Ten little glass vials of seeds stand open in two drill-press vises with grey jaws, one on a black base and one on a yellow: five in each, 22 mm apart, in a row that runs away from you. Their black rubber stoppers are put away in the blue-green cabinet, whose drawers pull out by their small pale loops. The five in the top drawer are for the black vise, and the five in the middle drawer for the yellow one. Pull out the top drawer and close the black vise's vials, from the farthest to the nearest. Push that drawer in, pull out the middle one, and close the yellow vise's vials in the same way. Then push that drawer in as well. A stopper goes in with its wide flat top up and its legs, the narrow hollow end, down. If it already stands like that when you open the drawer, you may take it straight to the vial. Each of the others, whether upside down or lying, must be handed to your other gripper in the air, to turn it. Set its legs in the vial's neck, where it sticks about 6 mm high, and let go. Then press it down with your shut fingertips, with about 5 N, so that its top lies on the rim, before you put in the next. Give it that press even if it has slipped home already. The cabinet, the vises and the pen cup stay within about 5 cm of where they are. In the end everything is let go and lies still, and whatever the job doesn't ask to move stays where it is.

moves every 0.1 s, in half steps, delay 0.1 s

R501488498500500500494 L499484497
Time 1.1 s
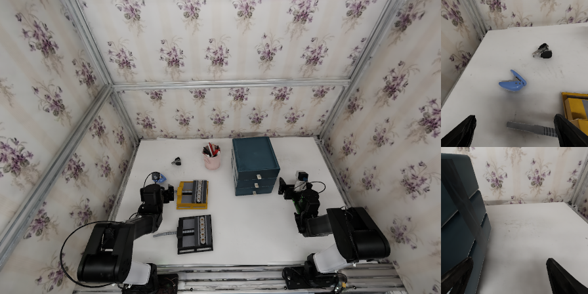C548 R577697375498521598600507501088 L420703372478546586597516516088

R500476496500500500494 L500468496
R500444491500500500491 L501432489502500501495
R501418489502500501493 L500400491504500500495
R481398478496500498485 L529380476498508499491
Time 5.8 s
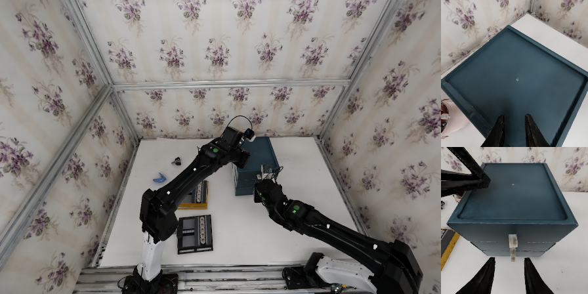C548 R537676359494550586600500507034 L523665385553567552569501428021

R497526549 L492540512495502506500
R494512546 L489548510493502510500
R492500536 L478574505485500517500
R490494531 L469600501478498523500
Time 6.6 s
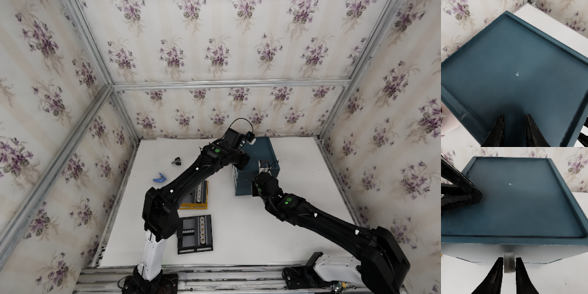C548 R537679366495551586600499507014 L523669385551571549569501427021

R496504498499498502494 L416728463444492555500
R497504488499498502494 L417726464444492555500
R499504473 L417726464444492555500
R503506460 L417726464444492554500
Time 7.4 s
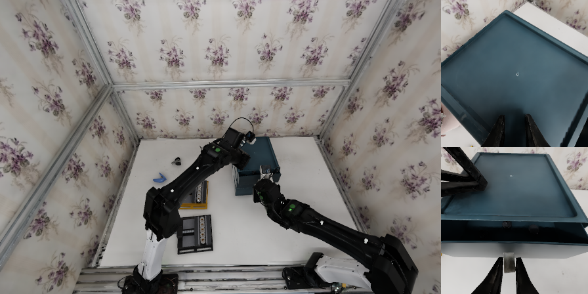C548 R538679358494551586600499507014 L523669385551571549568501427021

R501504487 L417726464444490554500
R502504492 L417726464444490554500
R502506492 L418726462444490554500
R502504492 L416726463444490554500
R502504492 L417726464444492554500
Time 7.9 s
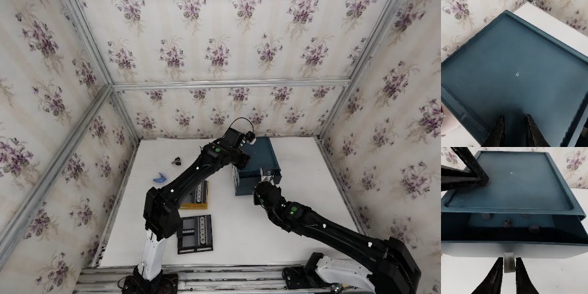C548 R538679357494551586600499507014 L523669385551571549568501427021

R501504494 L417722464444492554500
R501504498 L417722464444490554500
R500504500 L417726464444490554500
R500504500 L418726462444490554500
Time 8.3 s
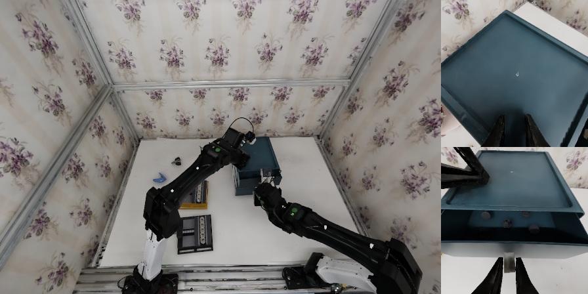C548 R538679356494551586600500508014 L523669385551571549568501427021

R502504501 L418726462444490554500
R502504501 L418726462444490554500
R500504500 L417724464444492554500
R500504500 L417724464444492554500
R500504500 L417724464444490554500
R502504501 L417726464444490554500
R502504501 L416726463444490554500
L416726461444490554500
R500504500 L416726461444490554500
L417722464444490554500
R502504501 L417720464444490554500
L418722462444490554500
L416726461444490554500
L416726461444492554500
R501504487 L416724461444492554500
R503504475 L418720462444490554500
R505504452 L418722462444490554500
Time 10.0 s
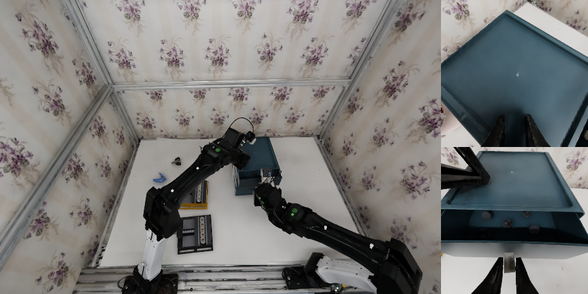C548 R538679356494550586600500507014 L523669386551571549568502427021

R507504433 L416726461443490553500
R511504410 L417726460443490553500
R513504396 L416726461442492555500
R513504391 L417724460442492555500
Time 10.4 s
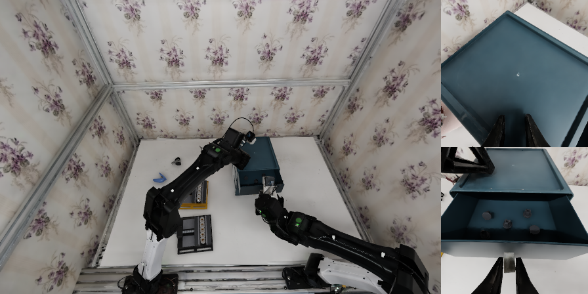C548 R538679344493549587600501507014 L523669386551571549568502427021

R516502393 L415726459442490555500
R517502411 L415726459443490553500
R521502426496504494490 L416726457443492553500
R522502448494504493490 L416724457443492553500
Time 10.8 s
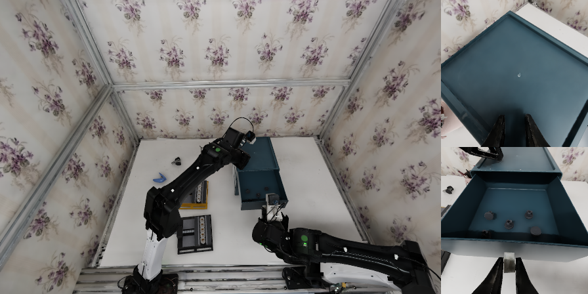C548 R538679328492548587600502509013 L523669386551571549569502427021

R520502461494504493490 L418720458443492553500
R519502478494504493490 L436674471455494541500
R519502487494504493490 L454632481467496529500
R518502495494502493519 L469586490479498517500
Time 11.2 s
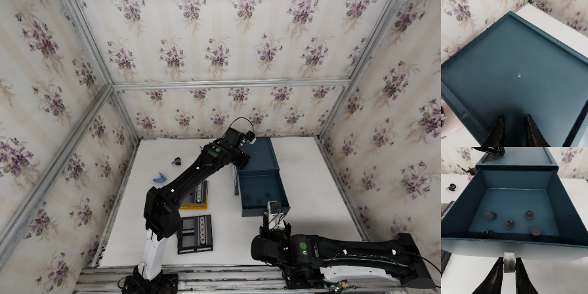C548 R538679324492548587600502508013 L523669386551570550569502427021

R515500496495502496519 L486540498491500505500
R515486491496500494515 L487502499501500498500
R514468489498500490500 L491462500508500493500
R509436484493492490500 L481446484509500491500
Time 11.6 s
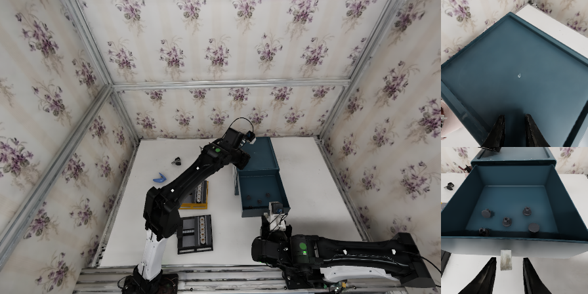C548 R540679323494551586600502506031 L523669386551570550569502427021

R504414482487486490500 L470428471511498490500
R505416494466468482500 L443434432510492492511
R508426506447450471500 L427444405509486491511
R511448514441440466500 L413466387505480494518
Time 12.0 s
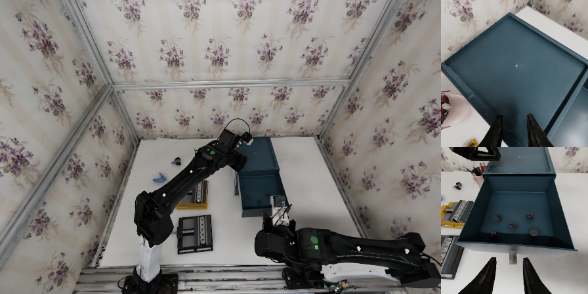C548 R540666324489562578599505510031 L515665377551570551570501429031

R496464505440430468500 L416478386504478495512
R482488487450428470500 L418492387503476497518
R478498481458434476500 L414504390500474500512
R482504476473448483500 L411510388499472502512
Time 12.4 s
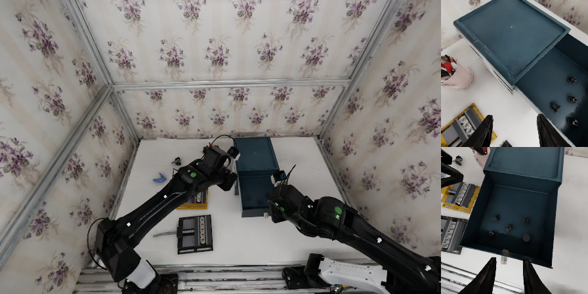C548 R540660328482581556596501529031 L502663355546570554576500435054

R490496478484462491500 L406512388497470503506
R495488482495474496500 L411518397496472505500
R498484490501482498500 L416522410495474506500
R500484496503486499500 L432524438494476508500
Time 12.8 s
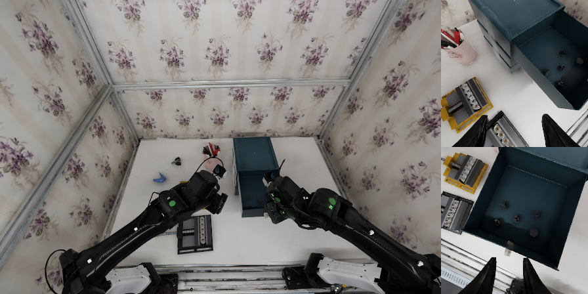C548 R539662325479586547592500540031 L491662337542570558582499442060

R499484497504488500500 L442528453494480508500
R501486498504492500500 L459524479496484509500
R501490498503496499500 L469522490498488508500
R503492499 L478516499499492506500
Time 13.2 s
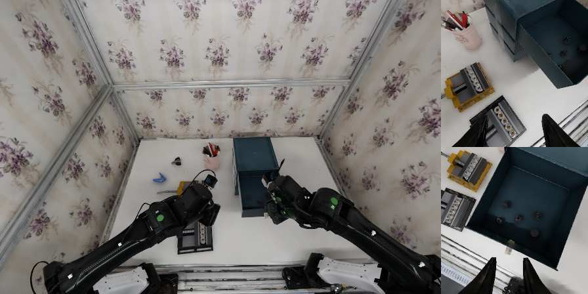C548 R539660325478586547590500544031 L486664331537572559585499447060

R500496500 L485514500500494504500
L487514500500496504500
L487512500500496504500
L488510501
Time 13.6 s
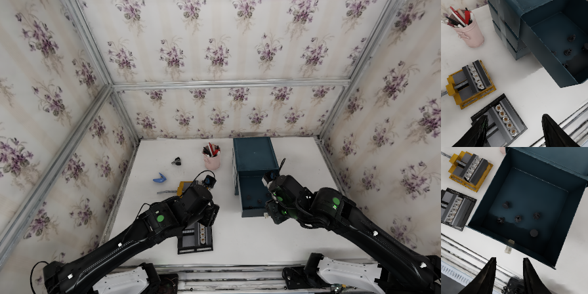C548 R539660325477585547590499544031 L485665331535573559586500449060

L493502501
L495500502
hold
hold
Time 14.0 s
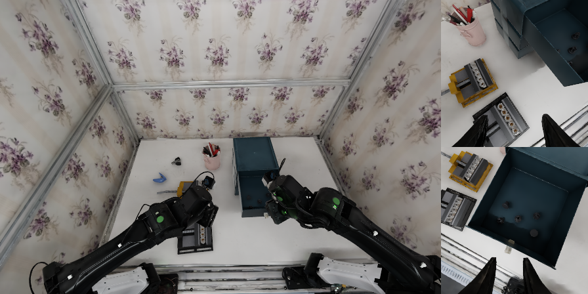C548 R539660325477585547590499544031 L484666331534573559586501449060

hold
R503500493500494500500 L517498501500508500500
R506500483500486500500 L533498504501518503500
R508498464498470499509 L568494509500534504494
R510500445497456497509 L602486514499550506494
R513504424496438494505 L646472519500574504490
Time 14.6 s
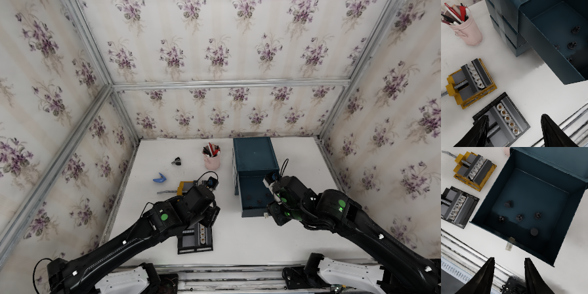C548 R540658322472584546585500552039 L489668332535576554581504442055

R515510410494426493500 L672464520501590503494
R513512409493424492500 L686464517501602503491
R509512414491426491500 L686468511500610504493
R503514431492440490500 L675478502497608505490
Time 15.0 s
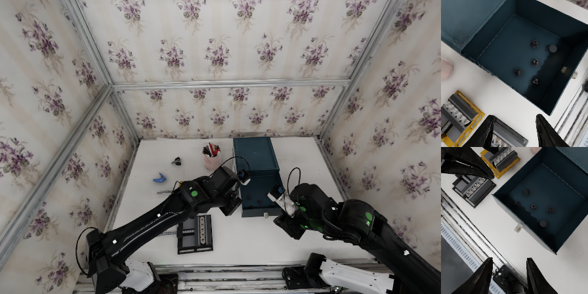C548 R544656310460584536565498576039 L516663338551578535550506414043

R502512444493450492500 L660488492496606509493
R497508463495466496500 L631506483500594504490
R497504474496478498500 L607520479504584500493
R497502483497486501500 L570550468501566503500
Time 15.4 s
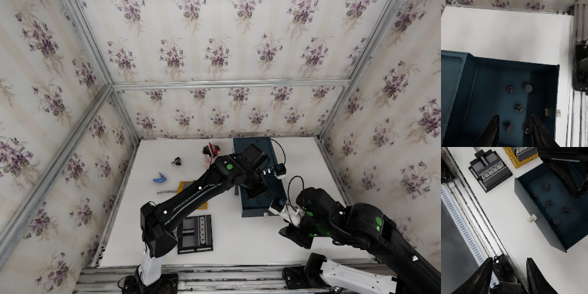C548 R545657305458586528552498585039 L540662343559579514510510401030

R495502487497490501500 L557560471499552502500
R494500489497492503500 L536572475492536507500
R496502489497492503500 L524574480487524509500
R495502491497494501500 L516560483489516506500
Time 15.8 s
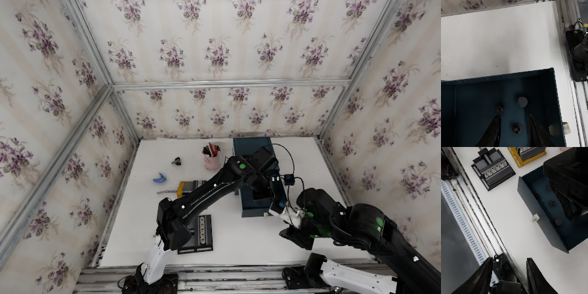C548 R544657304457586526549498587039 L545672341557582503492509401030

R498502495 L514546484490512502500
L512528484493510497500
L515516487494510495500
L517504488496510494500
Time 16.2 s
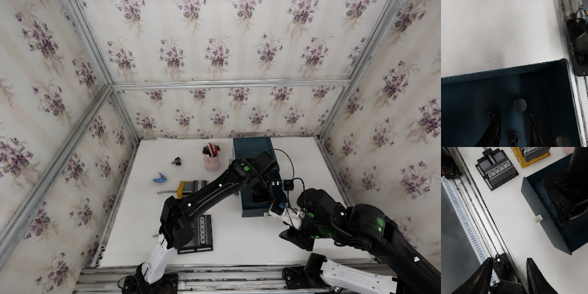C548 R544657303456586525548499588039 L545679340553585499491505401030

L518494489497510492500
L518494489497508492500
L518494489497508492500
L515496491497508492500
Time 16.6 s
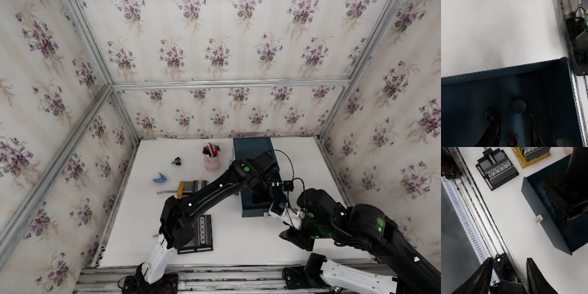C548 R544657303456586525548499588039 L545679340554584498489505401030

L511496494498506495500
L508500497
L504502500
L502506501
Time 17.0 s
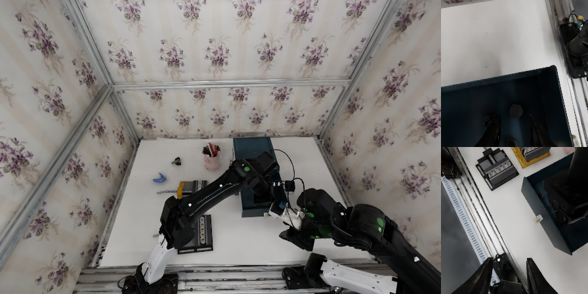C548 R544657303456586525548499588039 L547677339557582496487505401030

L500508500
L499506502
hold
hold
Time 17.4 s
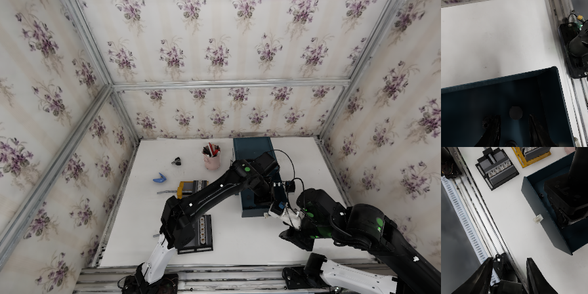C548 R544658303456587525548499588039 L547678339556582496487504401030

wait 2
L501506498
L502514496498500504500
L503522497
L503530499497500507500
L500528500497500507500
L499524502497498505500
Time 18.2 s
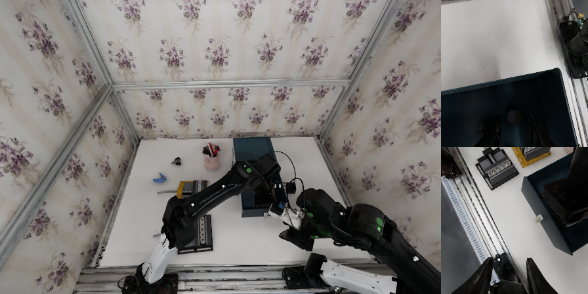C548 R544658303457587525548499588039 L548681339555583494486503401030

L496516500
L496508500
L496508500
L494508499
L494508499
L495508497
L495508497
L494508499
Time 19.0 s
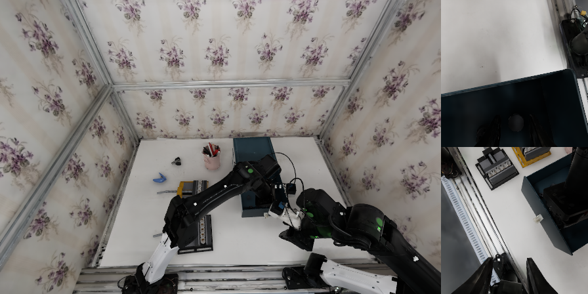C548 R544658303457587525548499588039 L548683339554584494486502401030

L496502500
hold
L499494502
L499494502
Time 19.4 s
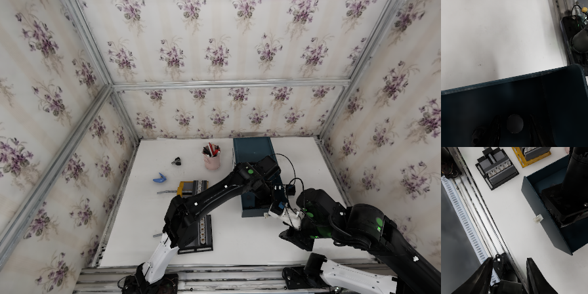C548 R544658303457587525548499588039 L548684339553584494486502401030

L500494500
L500494500
L500494500
L500494500
L500494500
L500494500
L500494500
L500494500
L500494500
L500494500
L500494500
L500494500
L500496500
L500494500
L500494500
L501492498
L501490498
L501490498
L501492498
L499494497
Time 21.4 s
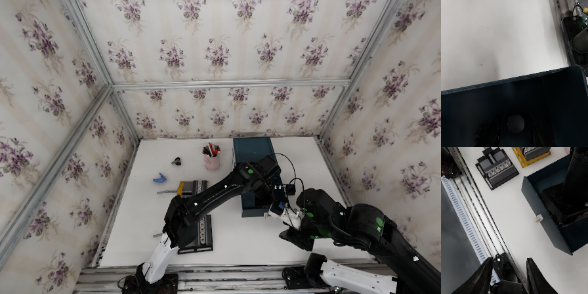C548 R544658303457587525548499588039 L548684339554584494486502401030

L499496497
L499496497
L499496497
L498496499
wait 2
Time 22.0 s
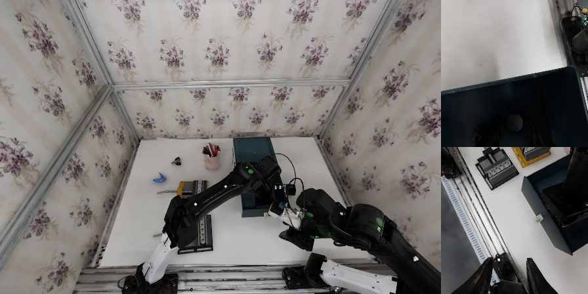C548 R544658303457587525548499588039 L548683338553584494486502401030

hold
hold
hold
L500500500500502500484
L500500500500502500484
